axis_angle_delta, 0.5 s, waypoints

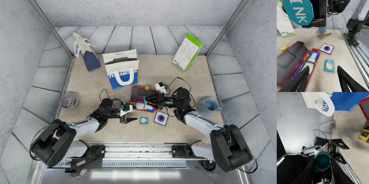R 253 -49 203, 9 99 -6, 0 -6 -100, 40. L 209 22 106, 10 -95 -29, -99 -10 0, 66. Camera 0 0 850, 43 0 -90, 0 -100 0

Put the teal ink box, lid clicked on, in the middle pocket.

right position: 0.0 0.0 0.0; rotation: 0.31 -0.81 -0.50 0.1; gripper: 0.0
left position: 2.9 -1.2 9.6; rotation: -0.93 -0.15 0.33 21.3; gripper: 6.6
